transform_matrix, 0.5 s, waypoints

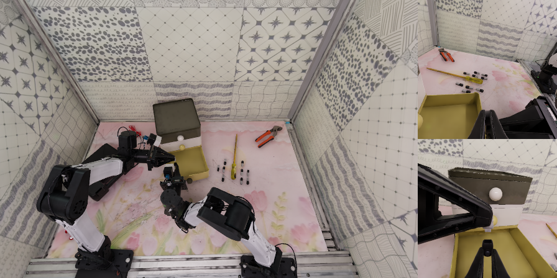R 331 71 146, 100 7 -2, 7 -99 10, 10. L 351 86 189, 5 -99 -10, -98 -7 21, 8. Camera -91 -79 908, 61 2 -79, 4 -100 1
right matrix: 0.010 0.067 0.998 0.331 0.096 -0.993 0.066 0.071 0.995 0.096 -0.017 0.146; gripper: 0.010
left matrix: 0.212 -0.976 0.047 0.351 -0.091 -0.068 -0.994 0.086 0.973 0.206 -0.103 0.189; gripper: 0.008

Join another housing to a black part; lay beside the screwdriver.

right matrix: 0.006 0.064 0.998 0.333 0.090 -0.994 0.063 0.071 0.996 0.089 -0.012 0.156; gripper: 0.000
left matrix: 0.208 -0.977 0.044 0.349 -0.087 -0.063 -0.994 0.086 0.974 0.203 -0.098 0.181; gripper: 0.000
